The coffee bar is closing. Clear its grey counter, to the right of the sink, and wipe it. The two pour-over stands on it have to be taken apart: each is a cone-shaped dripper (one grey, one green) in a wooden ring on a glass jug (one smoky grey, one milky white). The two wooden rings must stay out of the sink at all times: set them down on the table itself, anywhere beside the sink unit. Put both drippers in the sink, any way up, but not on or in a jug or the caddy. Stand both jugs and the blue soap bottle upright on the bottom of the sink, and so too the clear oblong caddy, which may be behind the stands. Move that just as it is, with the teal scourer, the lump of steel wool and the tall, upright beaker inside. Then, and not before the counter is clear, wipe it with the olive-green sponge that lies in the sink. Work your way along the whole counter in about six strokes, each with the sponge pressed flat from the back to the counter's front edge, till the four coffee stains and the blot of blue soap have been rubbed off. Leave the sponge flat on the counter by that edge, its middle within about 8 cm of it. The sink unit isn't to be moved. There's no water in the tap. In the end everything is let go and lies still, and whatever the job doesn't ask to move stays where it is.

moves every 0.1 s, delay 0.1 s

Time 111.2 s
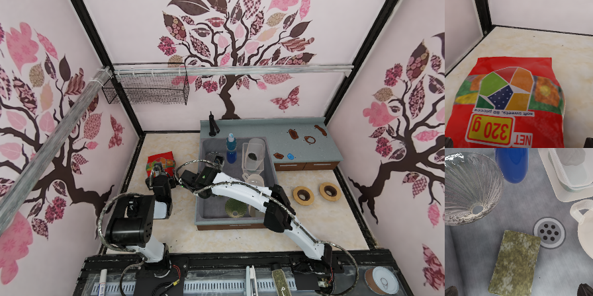C550 R495690362525571566594497467090 L424700378469532590595504531095

R504533514500499501500
R503539520501498503500
R500538523502498505500
R496536523503498507500
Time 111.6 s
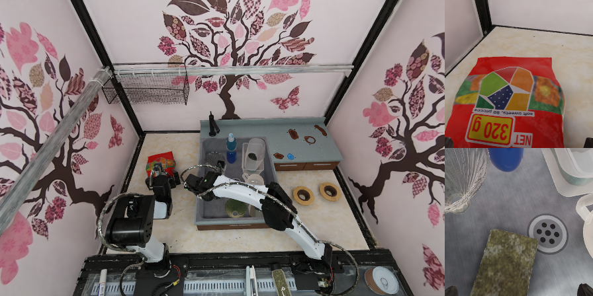C550 R500705365529571564594491468090 L424700378469532590595504531095

R491526520503498508500
R490523516502499508500
R491521511501499506500
R492523508500499505500
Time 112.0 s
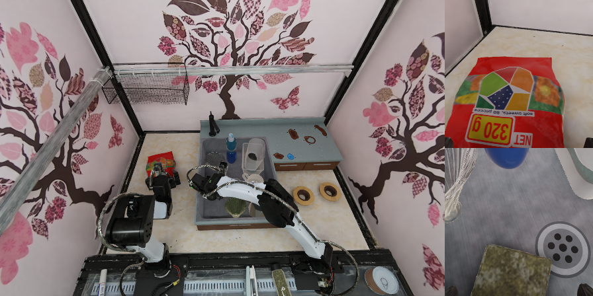C550 R499711371525570567595497468090 L424700378469532590595504531095

R495521505499499503500
R496518503
R497515501
R497515500
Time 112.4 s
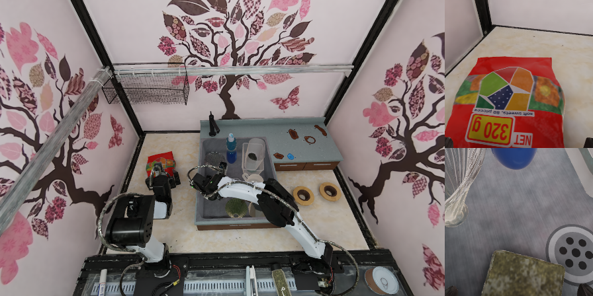C550 R499713372523570568595499469090 L424700378469532590595504531095

R498515499497500500500
R498515499497500500500
R499515499497500499500
R499511499
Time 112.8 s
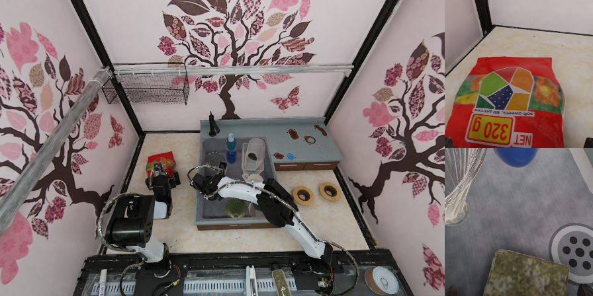C550 R498715372523571567595499469090 L424700378469532590595504531095

R499505500
R498498501
R498496501
R498496501
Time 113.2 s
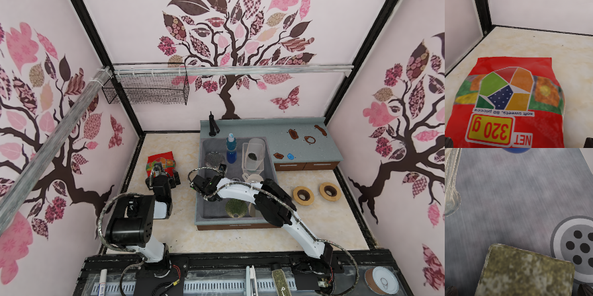C550 R499717371523572566595497469090 L424700378469532590595504531095

R498496501
R498496501
R499497501
hold
hold
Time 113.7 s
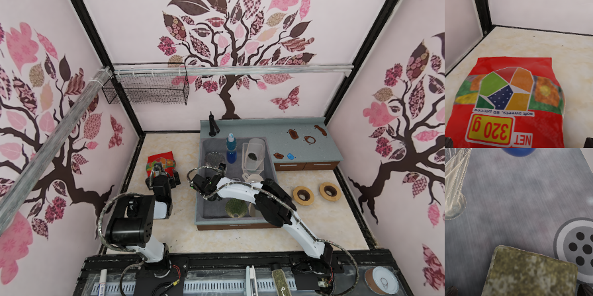C550 R498716372522571566595499469090 L424700378469532590595504531095

hold
R501500499500500500460
R501500499500500500460
R501500500500500500463
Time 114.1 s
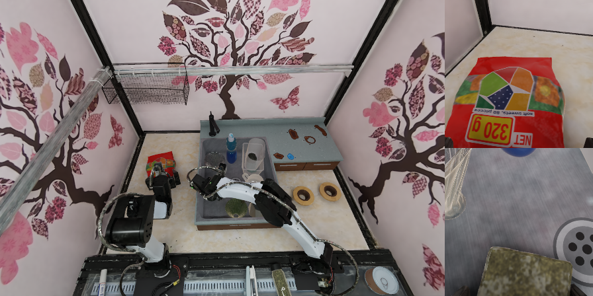C550 R498716372523571566595498469055 L424700378469532590595504531095

R501500500500500500481
R501500499500500500482
R501500500500500500482
R501489500
R501478500
R501465500
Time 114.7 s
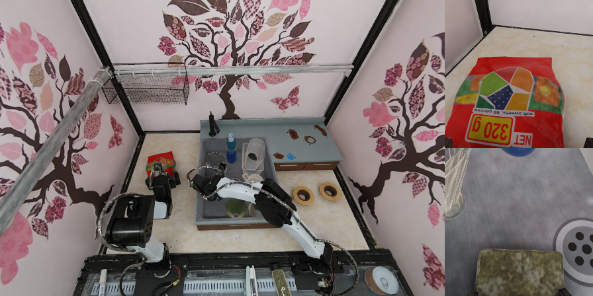C550 R498716372523572566595497469054 L424700378469532590595504531095

R499453501
R499438501
R500427500
R502425499
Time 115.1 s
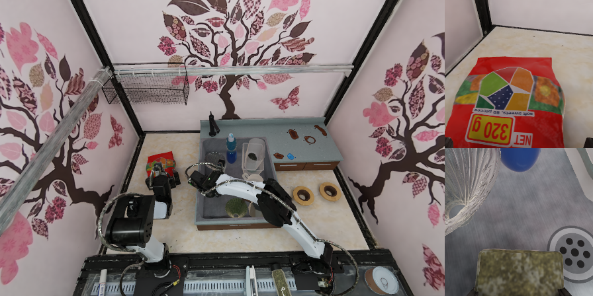C550 R497706372524572566595496469054 L424700378469532590595504531095

R504428498
R507450496
R508469495
R509484495
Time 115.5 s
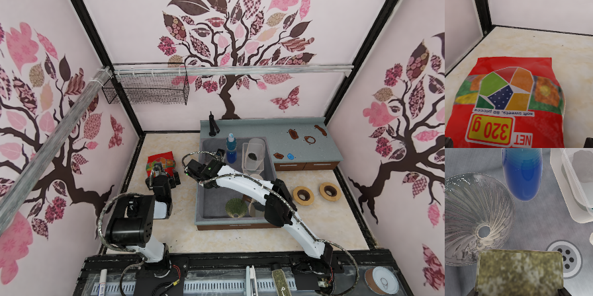C550 R496691373522571566595499469054 L424700378469532590595504531095

R506487497
R503486498
R502486499
R501486499
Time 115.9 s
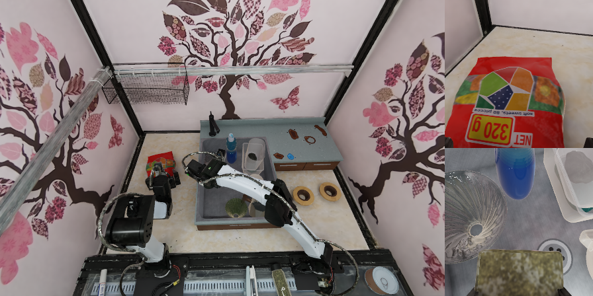C550 R498691372524572565595496469054 L424700378469532590595504531095

R500487500501500503490
R500489500
R499494501
hold
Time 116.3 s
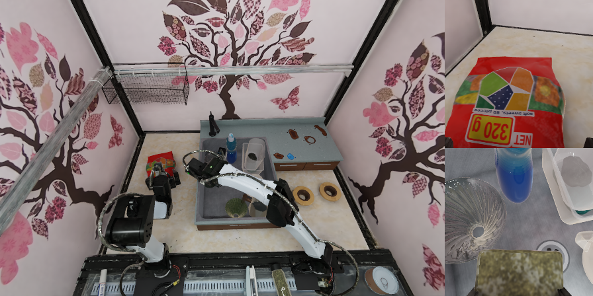C550 R498687372523572566595498469054 L424700378469532590595504531095

hold
R499503500
R499503500
R500503500
R500503500
R500503500
R500503500
R500503500
R500503500
R509497508500499499490
R519490515500497499490
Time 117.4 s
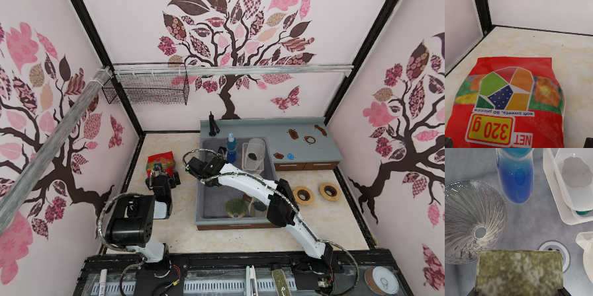C550 R498687372522572566595499469054 L424700378469532590595504531095

R535479528500496499490
R546465537501494501490
R550455544503493503490
R549455545503493503490
